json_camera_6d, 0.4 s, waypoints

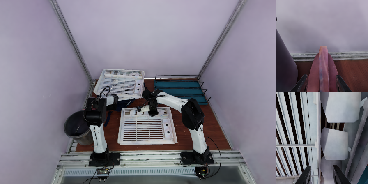R 111 174 896, 0 62 78, -1 -78 62, 35. L -356 140 886, -95 18 25, 2 -76 65, 42. Camera 861, -1 -63 -78
{"right": {"position": [0.111, 0.174, 0.896], "rotation": [-1.000, 0.006, -0.009, -0.010, -0.783, 0.622], "gripper": 0.035}, "left": {"position": [-0.356, 0.140, 0.886], "rotation": [-0.309, -0.622, -0.720, 0.025, -0.762, 0.647], "gripper": 0.042}}

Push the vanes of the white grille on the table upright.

{"right": {"position": [0.113, 0.186, 0.907], "rotation": [-1.000, 0.005, 0.003, -0.002, -0.775, 0.632], "gripper": 0.036}, "left": {"position": [-0.346, 0.123, 0.864], "rotation": [-0.295, -0.609, -0.736, 0.032, -0.776, 0.630], "gripper": 0.042}}
